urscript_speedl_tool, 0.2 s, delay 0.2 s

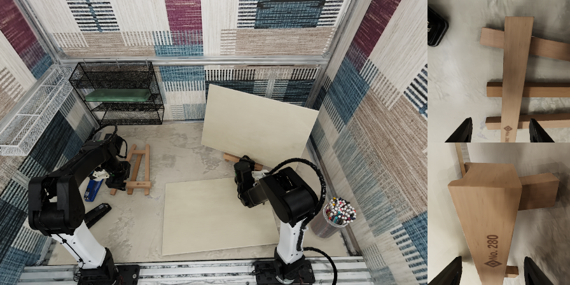R 134 827 545, 12 41 91, -16 91 -39, 63. L -382 801 436, 0 100 3, 0 -3 100, 55. Camera 879, -1 78 63, 100 1 0

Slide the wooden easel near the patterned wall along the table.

speedl(in_tool([0.000, 0.000, 0.000, 0.00, 0.00, 0.00]), a=5) # right
rq_move(79) # right
speedl(in_tool([0.001, -0.002, 0.002, 0.00, 0.00, 0.00]), a=5) # left
rq_move(105) # left
